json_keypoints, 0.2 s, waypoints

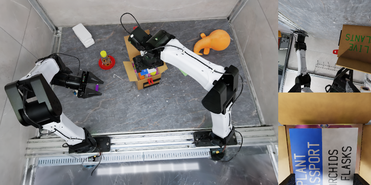R 346 10 158, 25 8 -97, 27 -96 -1, 77. L 247 234 147, -12 -90 -43, 98 -4 -19, 57. Camera -21 53 804, 34 0 -94, -5 -100 -2
{"right": {"points": [315.8, 0.3, 273.4, 332.8, 56.7, 158.1, 358.5, -36.7, 157.0]}, "left": {"points": [261.3, 341.1, 198.5, 285.0, 232.0, 140.0, 209.1, 235.0, 154.8]}}

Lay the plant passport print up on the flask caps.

{"right": {"points": [316.1, -0.6, 268.2, 338.5, 35.2, 152.4, 353.0, -18.4, 152.0]}, "left": {"points": [258.8, 340.4, 200.0, 280.9, 230.8, 141.7, 205.0, 234.0, 158.9]}}
